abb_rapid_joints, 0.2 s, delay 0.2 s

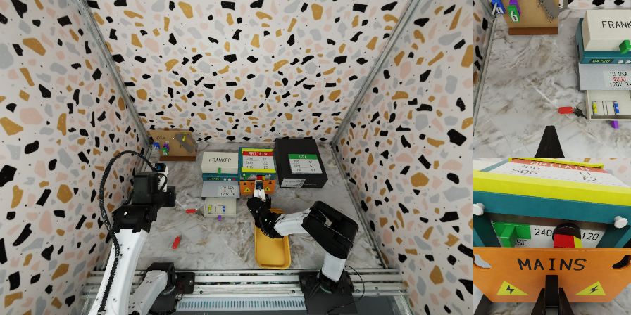R joints 50 108 42 37 48 18, 362 -60 85, 95 -2 -32, 0 -100 8, 12. L joints -1 53 60 -52 0 0, 268 303 249, 70 0 -71, 0 -100 0, 0. Camera -100 59 905, 63 -2 -78, -1 -100 2
T_ROB_R: MoveAbsJ [50.3,107.6,41.8,36.9,48.1,17.7], vmax, fine, tool0;
T_ROB_R: g_MoveTo 11.7;
T_ROB_L: MoveAbsJ [-0.7,53.3,59.6,-51.9,-0.1,0.0], vmax, fine, tool0;
T_ROB_L: g_MoveTo 0.0;

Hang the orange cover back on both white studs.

T_ROB_R: MoveAbsJ [50.2,107.0,43.6,41.2,49.1,17.2], vmax, fine, tool0;
T_ROB_R: g_MoveTo 0.0;
